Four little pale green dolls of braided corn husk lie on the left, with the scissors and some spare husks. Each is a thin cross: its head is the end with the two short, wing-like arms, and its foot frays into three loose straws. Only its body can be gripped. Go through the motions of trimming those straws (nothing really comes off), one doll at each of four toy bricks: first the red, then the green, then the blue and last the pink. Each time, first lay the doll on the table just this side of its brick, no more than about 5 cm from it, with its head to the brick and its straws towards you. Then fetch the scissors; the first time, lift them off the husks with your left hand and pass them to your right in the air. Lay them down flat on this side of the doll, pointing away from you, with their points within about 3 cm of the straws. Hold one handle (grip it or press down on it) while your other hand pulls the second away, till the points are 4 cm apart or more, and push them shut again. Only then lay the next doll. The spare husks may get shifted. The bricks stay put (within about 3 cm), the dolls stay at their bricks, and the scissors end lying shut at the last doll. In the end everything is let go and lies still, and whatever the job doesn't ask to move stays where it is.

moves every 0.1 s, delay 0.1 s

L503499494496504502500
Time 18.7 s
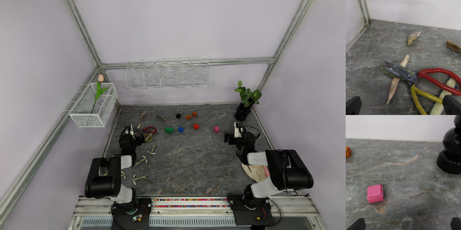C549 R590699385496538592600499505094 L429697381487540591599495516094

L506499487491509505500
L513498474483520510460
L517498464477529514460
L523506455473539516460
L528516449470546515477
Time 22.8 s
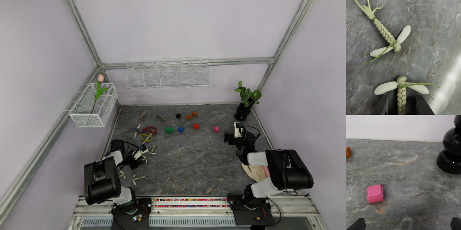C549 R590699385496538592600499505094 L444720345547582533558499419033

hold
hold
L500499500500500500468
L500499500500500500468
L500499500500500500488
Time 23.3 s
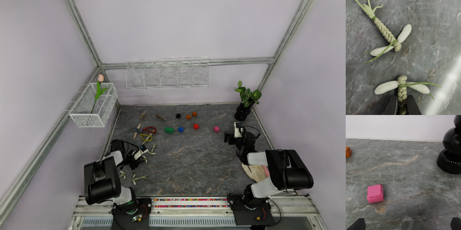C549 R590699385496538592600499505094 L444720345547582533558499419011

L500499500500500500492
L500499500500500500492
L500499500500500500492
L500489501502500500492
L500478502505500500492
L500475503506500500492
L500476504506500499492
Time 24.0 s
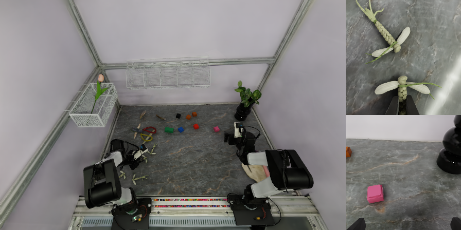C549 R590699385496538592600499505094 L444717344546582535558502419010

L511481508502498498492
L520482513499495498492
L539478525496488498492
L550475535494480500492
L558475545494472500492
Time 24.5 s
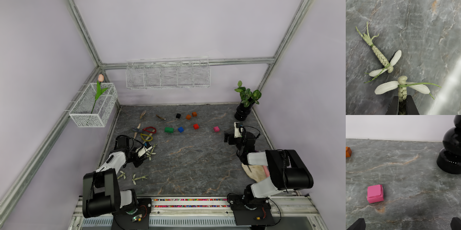C549 R590699385496538592600499505094 L454711346546582534558501418006

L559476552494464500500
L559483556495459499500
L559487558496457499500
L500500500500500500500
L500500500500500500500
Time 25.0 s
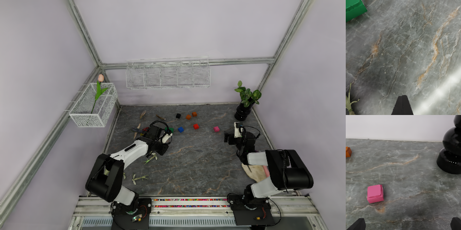C549 R590699385496538592600499505094 L483705359535587536575497434000

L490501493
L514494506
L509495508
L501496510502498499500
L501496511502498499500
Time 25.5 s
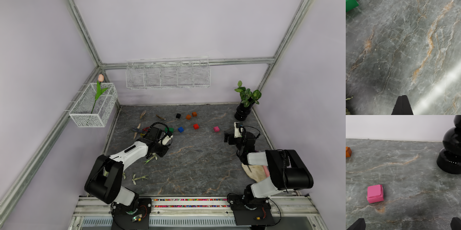C549 R590699385496538592600499505094 L482706356535588533573496432000

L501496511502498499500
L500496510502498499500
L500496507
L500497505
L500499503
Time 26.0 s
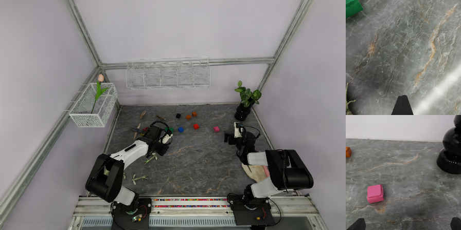C549 R590699385496538592600499505094 L482706358535587534574496433000

L500499502
hold
hold
hold
L487497495503502499532
L473493490506504498532
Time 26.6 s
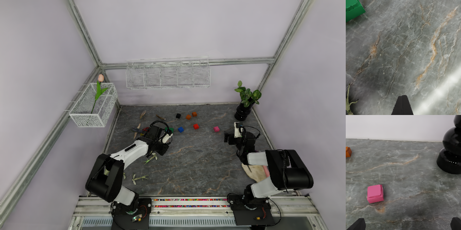C549 R590699385496538592600499505094 L481705359535587535575497434006

L452498480512507497521
L442504470517512495500
L456514473514514496500
L478519481511516497500
L502511491508516498500
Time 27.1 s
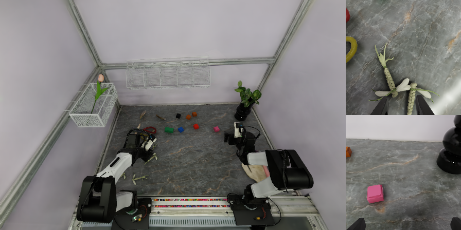C549 R590699385496538592600499505094 L458708353536581546577502436032

L509505493506513498500
L509501495504509498500
L507502494502507498500
L506504492501506498500
L506505492500505499500
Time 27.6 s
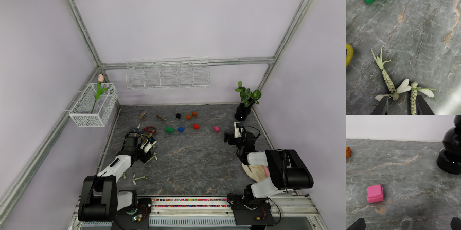C549 R590699385496538592600499505094 L459709353542578547570506429032

L505504493500504499500
L504501496
L503499498
L502499499
hold
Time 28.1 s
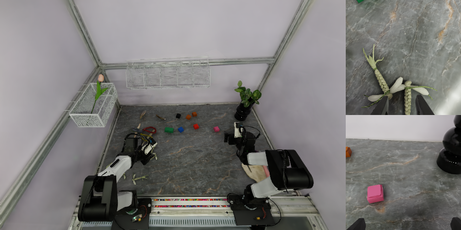C549 R590699385496538592600499505094 L460710351544577546568505427032

hold
hold
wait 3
L500507498497501501500
L500515495495502502500
L500521494493503502500
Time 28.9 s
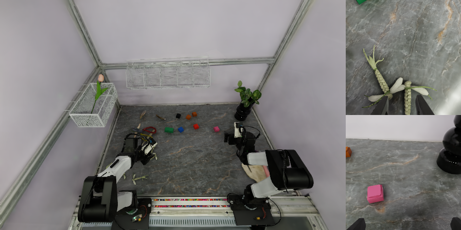C549 R590699385496538592600499505094 L460710351544577546568505426032

L500526494492503503500
L500522496493503502500
L500517497495502502500
L499512499497501502500
L499509500
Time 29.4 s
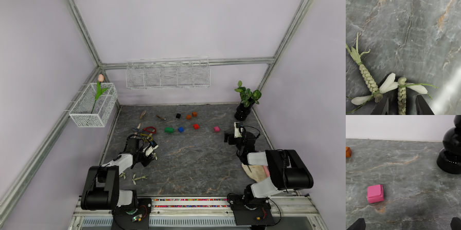C549 R590699385496538592600499505094 L460717349544581538565500424032

L499508499
L499507498
L499506498
L498506498
L498506498
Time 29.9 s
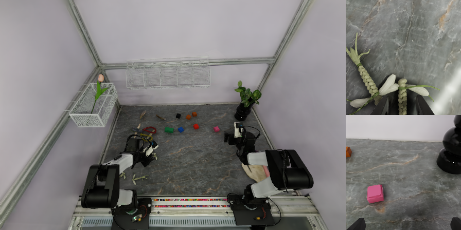C549 R590699385496538592600499505094 L460718349545581538565500424032

L498505498
L498503499
L499502499
hold
hold
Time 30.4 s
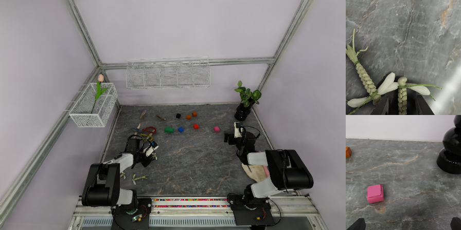C549 R590699385496538592600499505094 L460719349543582537565500424032

hold
hold
L500501499500500500490
L500502500500500500490
L500502500500500500473
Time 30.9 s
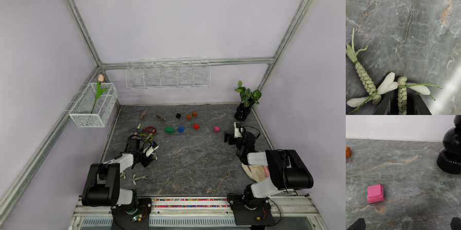C549 R590699385496538592600499505094 L460719349543582537565500424026

L500501501500500500478
L500500501500500500491
L500499501500500500492
L500499501500500500492
L501488502503500499492
L501477503506500498492
L501473503507500498492
L501473504507500498492
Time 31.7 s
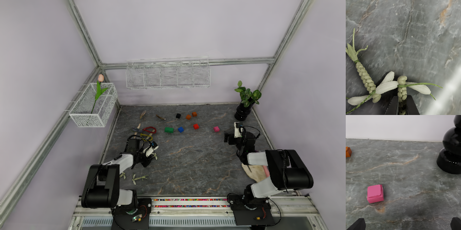C549 R590699385496538592600499505094 L460717349543582538565501424010

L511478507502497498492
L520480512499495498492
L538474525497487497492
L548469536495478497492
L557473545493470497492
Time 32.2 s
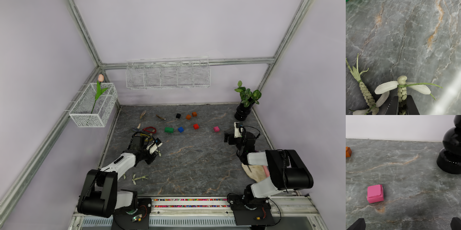C549 R590699385496538592600499505094 L469710352543581540565502424010

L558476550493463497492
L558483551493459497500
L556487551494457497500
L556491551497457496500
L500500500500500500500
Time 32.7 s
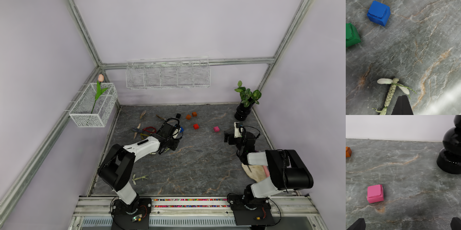C549 R590699385496538592600499505094 L500704369531584544585496448000

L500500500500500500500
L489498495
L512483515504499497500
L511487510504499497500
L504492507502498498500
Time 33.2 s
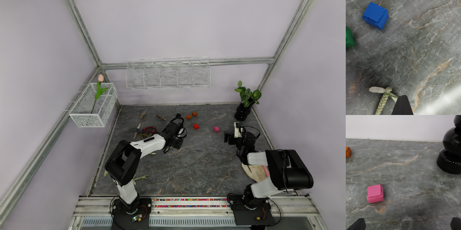C549 R590699385496538592600499505094 L502706369528586543587496450000

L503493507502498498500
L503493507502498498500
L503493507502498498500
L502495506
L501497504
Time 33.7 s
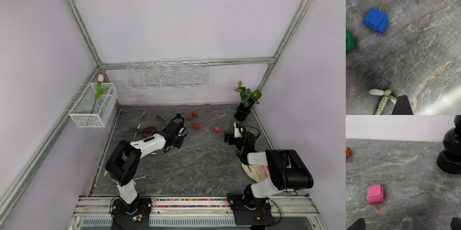C549 R590699385496538592600499505094 L502705370529585544587496451000

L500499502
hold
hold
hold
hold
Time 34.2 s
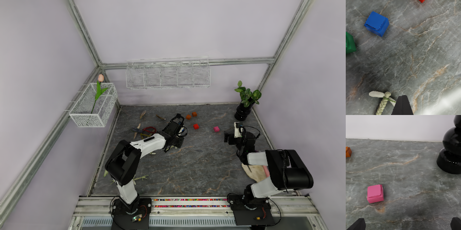C549 R590699385496538592600499505094 L503704371529584545587495452000

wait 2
L495503499499507503515
L490505499498513506515
L482511497496525510528
L473516495494535513518
L475518492494536512509
L481517488494534510500
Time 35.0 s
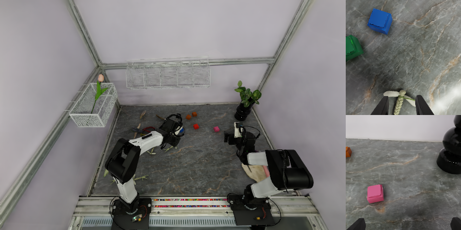C549 R590699385496538592600499505094 L496707373529587539578502437032

L493512485495526506500
L500506487496518503500
L502502490497511501500
L502501492497507500500
L501501493497505499500
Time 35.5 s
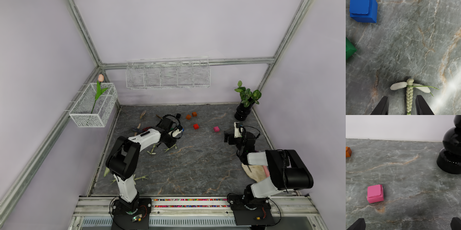C549 R590699385496538592600499505094 L493710371530590530562506422032

L501502493496504499500
L500501494497503499500
L500501497
L499501498
L500500499
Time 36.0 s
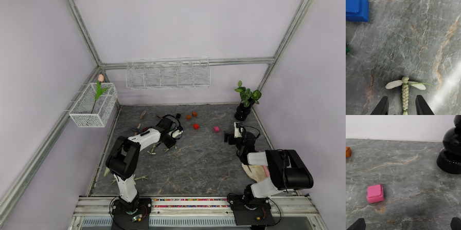C549 R590699385496538592600499505094 L493710370532591526558503419032

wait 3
L499507499499500501500
L498515497497500503500
L497522496496500504500
L497525496495500504500
L497520497497500503500
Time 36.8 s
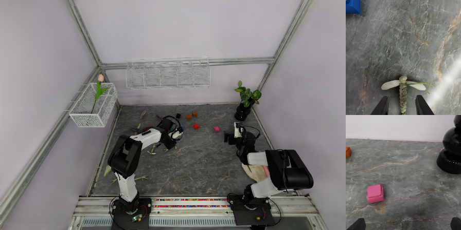C549 R590699385496538592600499505094 L493714369530593522558500419032

L498515499498500503500
L499510500
L499508501
L499505501
L499503501
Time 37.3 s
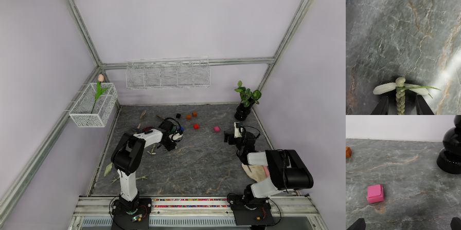C549 R590699385496538592600499505094 L492719368528594518558498419032

L499503501
L499503500
L499503500
L498503500
L498504499
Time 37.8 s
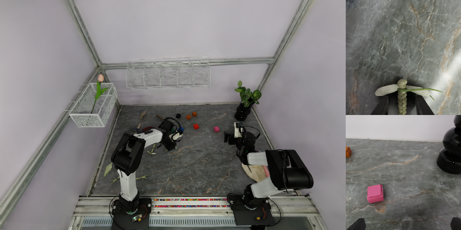C549 R590699385496538592600499505094 L492719368529594520558499419032

L498504498
L499503497
L500502498
hold
hold
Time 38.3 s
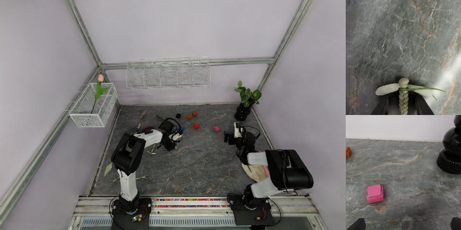C549 R590699385496538592600499505094 L492720368527594520558500419032

hold
L500500500499500500476
L500500500499500500476
L500500500500500500488
hold
hold
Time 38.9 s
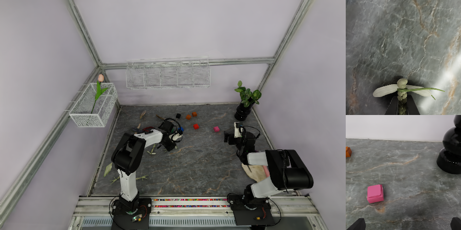C549 R590699385496538592600499505094 L491720368527594520558500419010

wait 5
L501487501502500498500
L501474502505500497500
L502475502505500497500
L502477502504500497500
L501484501503500498500
L501490500
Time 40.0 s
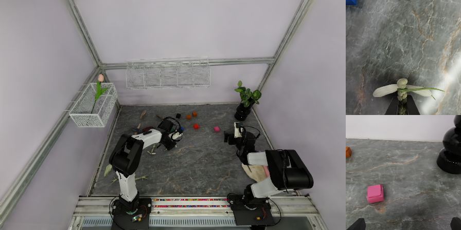C549 R590699385496538592600499505094 L492716369528593522559502419010

L502490500
L501490500
L501490501
L501492501
L501496500
